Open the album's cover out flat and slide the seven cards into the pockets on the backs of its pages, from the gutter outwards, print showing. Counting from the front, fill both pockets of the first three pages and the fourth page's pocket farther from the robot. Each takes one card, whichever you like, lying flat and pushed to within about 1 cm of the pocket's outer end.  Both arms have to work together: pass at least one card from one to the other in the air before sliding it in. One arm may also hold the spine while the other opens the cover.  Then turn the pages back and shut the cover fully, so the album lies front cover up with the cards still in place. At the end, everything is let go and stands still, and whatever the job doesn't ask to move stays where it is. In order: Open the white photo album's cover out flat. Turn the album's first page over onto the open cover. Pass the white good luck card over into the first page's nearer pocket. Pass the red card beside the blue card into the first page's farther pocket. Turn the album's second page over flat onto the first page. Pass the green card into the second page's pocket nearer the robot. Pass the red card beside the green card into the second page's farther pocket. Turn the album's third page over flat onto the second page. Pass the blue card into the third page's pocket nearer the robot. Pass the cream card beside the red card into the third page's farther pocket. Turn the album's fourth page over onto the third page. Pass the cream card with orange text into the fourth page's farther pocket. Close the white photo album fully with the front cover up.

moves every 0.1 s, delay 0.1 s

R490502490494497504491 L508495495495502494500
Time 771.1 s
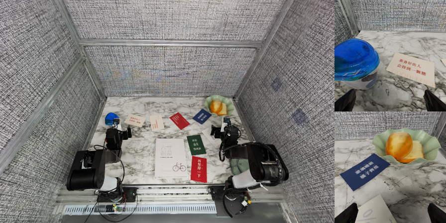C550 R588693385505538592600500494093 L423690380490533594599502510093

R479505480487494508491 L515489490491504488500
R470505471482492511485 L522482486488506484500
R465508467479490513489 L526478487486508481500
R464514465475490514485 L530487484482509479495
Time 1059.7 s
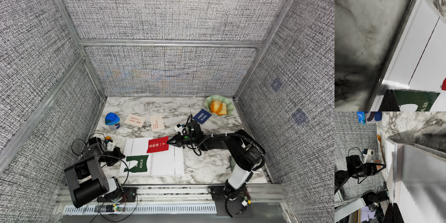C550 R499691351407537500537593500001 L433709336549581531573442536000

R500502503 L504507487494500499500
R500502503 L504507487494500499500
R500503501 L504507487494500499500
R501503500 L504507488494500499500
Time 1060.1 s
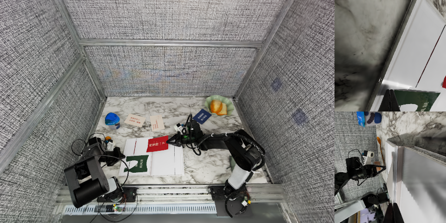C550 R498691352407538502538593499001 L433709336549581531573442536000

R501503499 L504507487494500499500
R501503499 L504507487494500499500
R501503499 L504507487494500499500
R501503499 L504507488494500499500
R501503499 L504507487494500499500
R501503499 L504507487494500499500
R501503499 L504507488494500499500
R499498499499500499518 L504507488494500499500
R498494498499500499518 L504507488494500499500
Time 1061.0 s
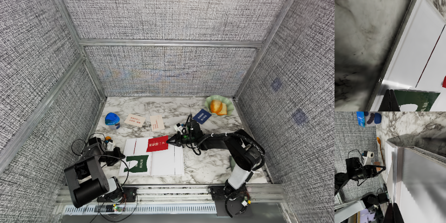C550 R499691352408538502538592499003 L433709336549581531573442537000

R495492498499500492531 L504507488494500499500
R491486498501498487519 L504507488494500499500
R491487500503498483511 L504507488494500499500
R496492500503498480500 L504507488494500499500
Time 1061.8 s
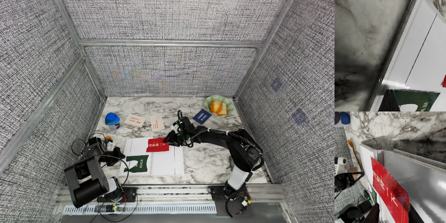C550 R496695353431572503572569498035 L433709336549581531573442537000

R504509496498500475500 L504507488494500499500
R504504497498500475500 L504507488494500499500
R503498497499500480500 L504507488494500499500
R505497497499500484500 L504507488494500499500
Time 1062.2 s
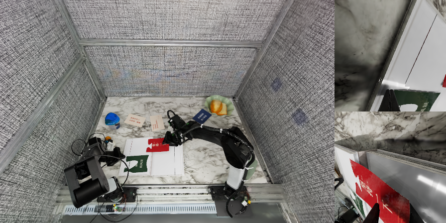C550 R496699353452588501588548499035 L433709336549581531573442537000

R504496496498501491500 L504507488494500499500
R501496497498501496500 L504507488494500499500
R492497498 L504507488494500499500
R485497498 L504507488494500499500
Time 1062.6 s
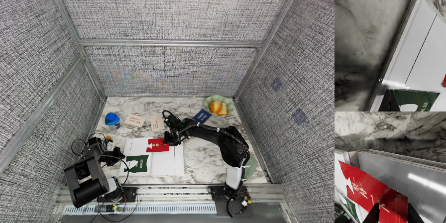C550 R497699352459591501591541499035 L433709336549581531573442537000

R476498498 L504507488494500499500
R470499497 L504507488494500499500
R466499497499502503500 L504507488494500499500
R465499497498503503500 L504507488494500499500
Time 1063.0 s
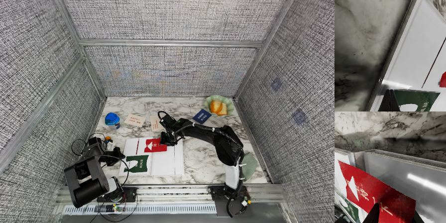C550 R491700352461592501592539501035 L433709336549581531573442537000

R466498498498503503500 L504507488494500499500
R469497499498503503500 L504507488494500499500
R475496499498503503500 L504507488494500499500
R479495499498503503500 L504507488494500499500
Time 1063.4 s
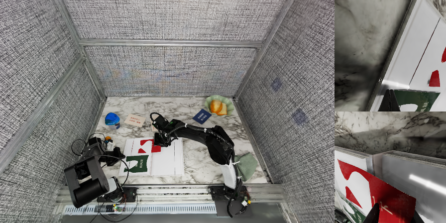C550 R481702352462592501592538501036 L433709336549581531573442537000

R481494499498503504500 L504507488494500499500
R482494499498503504500 L504507488494500499500
R483494499498503504500 L504507488494500499500
R484493499498502504500 L504507488494500499500
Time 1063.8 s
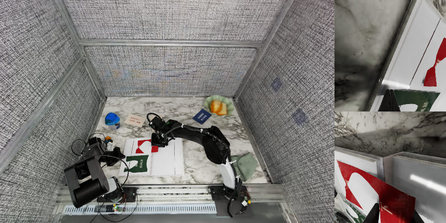C550 R478703352462593501593538500036 L433709336549581531573442537000

R484493499498502504500 L504507488494500499500
R484493499498502504500 L504507488494500499500
R484493498498502504500 L504507488494500499500
R486492498499502504500 L504507488494500499500
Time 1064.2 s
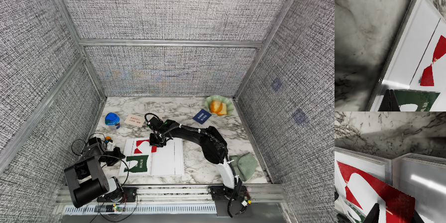C550 R476703352462593501593538500036 L433709336549581531573442537000

R489492498499502504500 L504507488494500499500
R491492499499502504500 L504507488494500499500
R491491499498502505500 L504507488494500499500
R491492499498502505500 L504507488494500499500
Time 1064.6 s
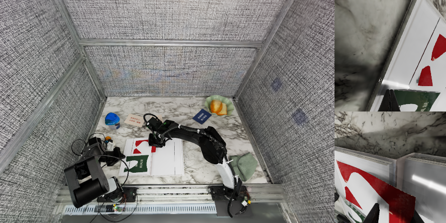C550 R475703352463593501593537500036 L433709336549581531573442537000

R491491499498502505500 L504507488494500499500
R492492499499502504500 L504507488494500499500
R492492500499501504500 L504507488494500499500
R493493500500500504500 L504507488494500499500
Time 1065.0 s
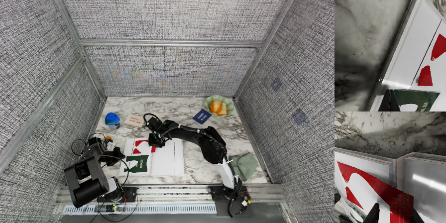C550 R475703351462593501593538498036 L433709336549581531573442537000

R494494501500500503500 L504507488494500499500
R497497501 L504507488494500499500
R499497501 L504507488494500499500
L504507488494500499500
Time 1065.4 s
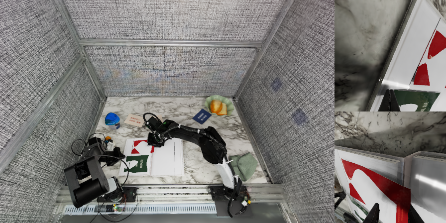C550 R473702351460592501591540497036 L433709336549581531573442537000

L504507488494500499500
L504507488494500499500
R500496501 L504507488494500499500
R499493502 L504507488494500499500
R498490502 L504507488494500499500
R499490501 L504507488494500499500
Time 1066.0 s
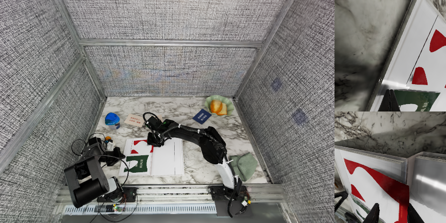C550 R472699352458591502591542498036 L433709336549581531573442537000

R500493499 L504507488494500499500
R501496497498500497500 L504507488494500499500
R499492497498500502500 L504507488494500499500
R497490496498499506500 L504507488494500499500
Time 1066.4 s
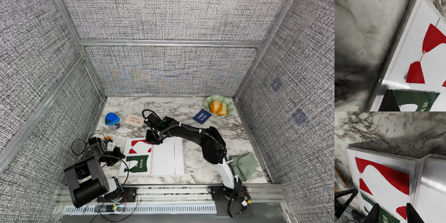C550 R470695353456590503590544498036 L433709336549581531573442537000

R496487496498499511500 L504507488494500499500
R496482497499500516500 L504507488494500499500
R497477499501500520500 L504507488494500499500
R495473502502500524500 L504507488494500499500
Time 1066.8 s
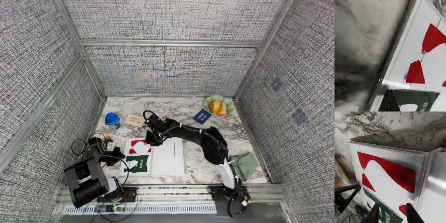C550 R469696350450586499586550498036 L433709336549581531573442537000

R499479506503501522500 L504507488494500499500
R503486508503501519500 L504507488494500499500
R506495507503501514500 L504507488494500499500
R508499506503500510500 L504507488494500499500
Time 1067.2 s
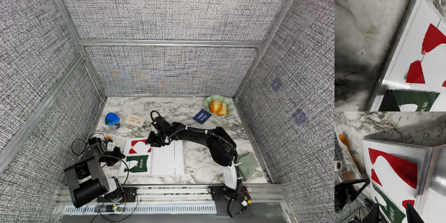C550 R470695350436577499577564497036 L433709336549581531573442537000

R507500506503500507500 L504507488494500499500
R506500505503500506500 L504507488494500499500
R505498505503500505500 L504507488494500499500
R505498504503500504500 L504507488494500499500
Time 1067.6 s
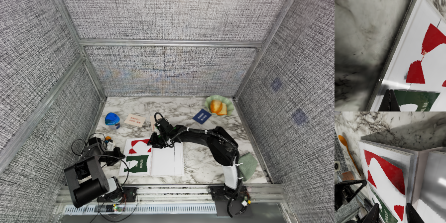C550 R472699350433574499574567497036 L433709336549581531573442537000

R503495504503500503500 L504507488494500499500
R503494504503500503500 L504507488494500499500
R501494504503500503500 L504507488494500499500
R499495503502500502500 L504507488494500499500
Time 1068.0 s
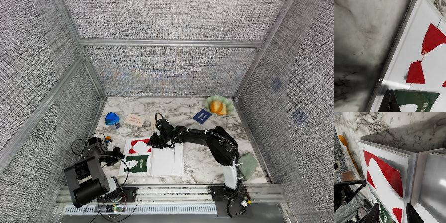C550 R472699350432573499573568497036 L433709336549581531573442537000

R496495503502500502500 L504507488494500499500
R494496504502500502500 L504507488494500499500
R493496505502501502500 L504507488494500499500
R491497506502501502500 L504507488494500499500
R491501505 L504507488494500499500
R491505503 L504507488494500499500
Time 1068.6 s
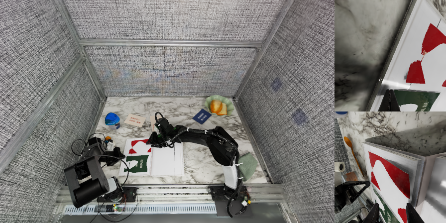C550 R470697351430572500572570498036 L433709336549581532573442537000

R492506502501501501500 L504507488494500499500
R492506502 L504507488494500499500
R493506503501501502500 L504507488494500499500
R492506503501501503500 L504507488494500499500
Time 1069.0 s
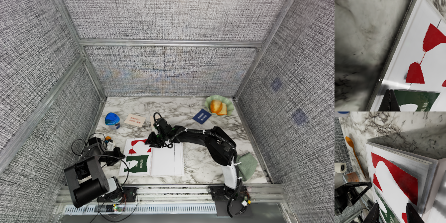C550 R468698351429571500571571498036 L433709336549581532573442537000

R493506503 L504507488494500499500
R493507502 L504507488494500499500
R494506501 L504507488494500499500
R494506500 L504507488494500499500
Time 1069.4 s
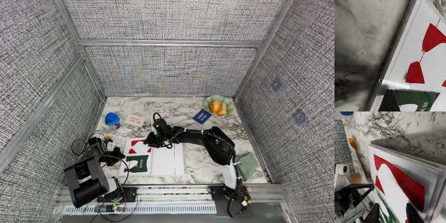C550 R466698352428569501569572498036 L433709336549581532573442537000

R494506500 L504507488494500499500
R494506500 L504507488494500499500
R497502500 L504507488494500499500
R500497500 L504507488494500499500
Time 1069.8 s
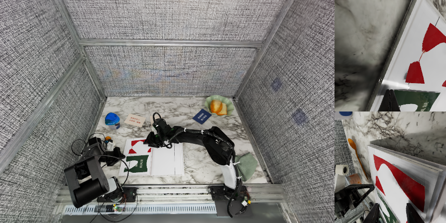C550 R466698352428569501569572497036 L433709336549581532573442537000

R498489500 L504507488494500499500
R497482500 L504507488494500499500
R497483500 L504507488494500499500
R499488499 L504507488494500499500
R502494498 L504507488494500499500
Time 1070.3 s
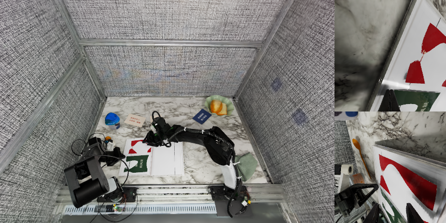C550 R464695353427569501569573497036 L433709336549581532573442537000

R502494498 L504507488494500499500
R502494499 L504507488494500499500
R501493499 L504507488494500499500
R501493500 L504507488494500499500
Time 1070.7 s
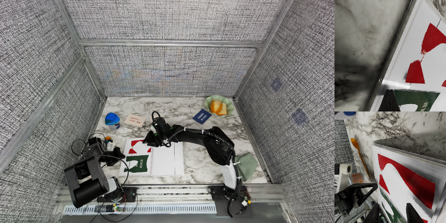C550 R465696352428570501570572497036 L433709336549581532573442537000

R501493500 L504507488494500499500
R500492501 L504507488494500499500
R500494501 L504507488494500499500
R500497501 L504507488494500499500
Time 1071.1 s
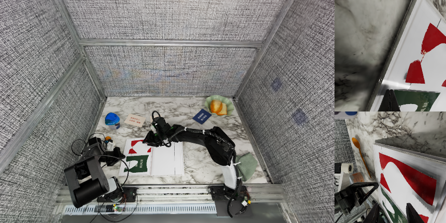C550 R465694352428569501569572497036 L433709336549581532573442537000

L504507488494500499500
L504507488494500499500
L504507488494500499500
R505499500501499503500 L504507488494500499500
R511497500501499505500 L504507488494500499500
R516499500501500508500 L504507488494500499500
R516500500501499510500 L504507488494500499500
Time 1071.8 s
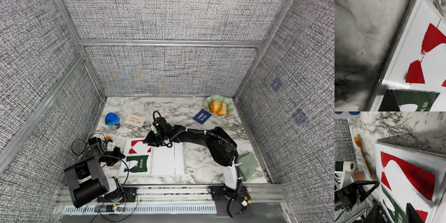C550 R466693351427568501568573498036 L433709336549581532573442537000

R513505503500500509500 L504507488494500499500
R509508505500500507500 L504507488494500499500
R505509504500500505500 L504507488494500499500
R504510502500499504500 L504507488494500499500
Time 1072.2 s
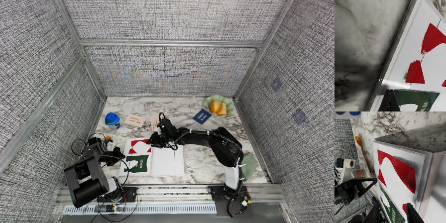C550 R471695351423564502564577499036 L433709336549581532573442537000

R503508502500499503500 L504507488494500499500
R504510502 L504507488494500499500
R504512502 L504507488494500499500
R504514502 L504507488494500499500
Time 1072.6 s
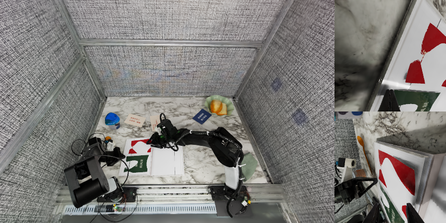C550 R471695351422562502562578500036 L433709336549581532573442537000

R504514501 L504507488494500499500
R502514501 L504507488494500499500
R502515501 L504507488494500499500
R500516501 L504507488494500499500
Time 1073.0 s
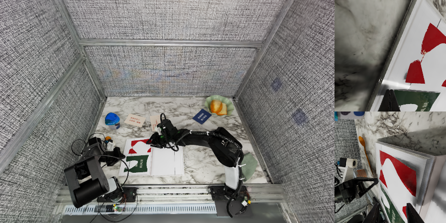C550 R470695351421561503561579501036 L433709336549581532573442537000

R499517501 L504507488494500499500
R499517501 L504507488494500499500
R500517502497500499500 L504507488494500499500
R500516502 L504507488494500499500
R500515502 L504507488494500499500
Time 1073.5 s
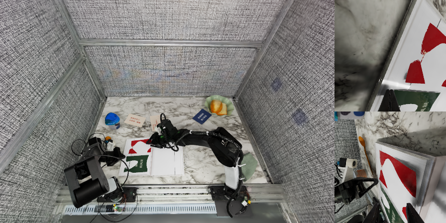C550 R470695351421561503561579501036 L433709336549581532573442537000

R500515502 L504507488494500499500
R500513501 L504507488494500499500
R500508500 L504507488494500499500
R502507500 L504507488494500499500
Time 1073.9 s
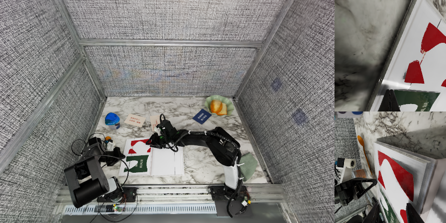C550 R469697351420560501560580501036 L433709336549581532573442537000

R503507500498501498500 L504507488494500499500
R504507500498502498500 L504507488494500499500
R504507500498502498500 L504507488494500499500
R504506500 L504507488494500499500
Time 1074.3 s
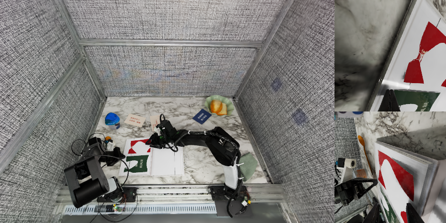C550 R469697351420560501560580500036 L433709336549581532573442537000

R504506500 L504507488494500499500
R503506499 L504507488494500499500
R503506499 L504507488494500499500
R503506499 L504507488494500499500
R503506499 L504507488494500499500
R503506499 L504507488494500499500
R503506499 L504507488494500499500
R503506499 L504507488494500499500
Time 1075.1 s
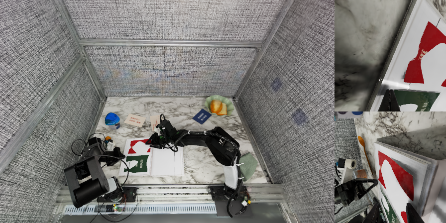C550 R469697351420560501560580499036 L433709336549581532573442537000

R503505499 L504507488494500499500
R503505499 L504507488494500499500
R503505499 L504507488494500499500
R503505499 L504507488494500499500
R500505499 L504507488494500499500
R498506499 L504507488494500499500
R495506499 L504507488494500499500
R493506499 L504507488494500499500
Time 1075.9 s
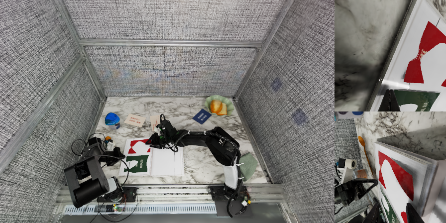C550 R469697351419559501559581499036 L433709336549581532573442537000

R491506499 L504507488494500499500
R491506499 L504507488494500499500
R492506500 L504507488494500499500
R491506499 L504507488494500499500
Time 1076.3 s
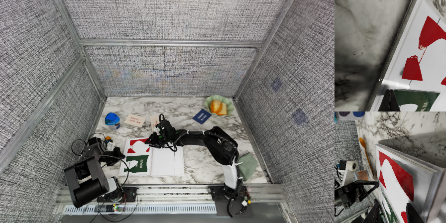C550 R467698352419559502559581499036 L433709336549581532573442537000

R493506498 L504507488494500499500
R494505498 L504507488494500499500
R495506497 L504507488494500499500
R495506497 L504507488494500499500
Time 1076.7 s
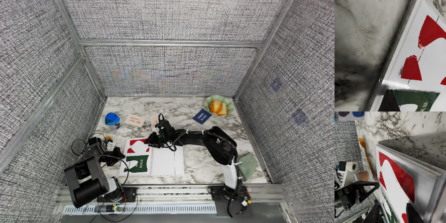C550 R467698353419559501559581499036 L433709336549581532573442537000

R497500497 L504507488494500499500
R499494497 L504507488494500499500
R498486497 L504507488494500499500
R496478497 L504507488494500499500
R496479497 L504507488494500499500
R495479497 L504507488494500499500
R495480497 L504507488494500499500
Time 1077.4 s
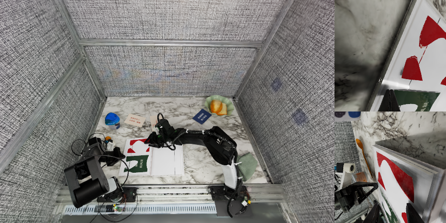C550 R467698353422562501562578497036 L433709336549581532573442537000

R494479497502499502500 L504507488494500499500
R494479497502499503500 L504507488494500499500
R494479497502499503500 L504507488494500499500
R494480497502498503500 L504507488494500499500
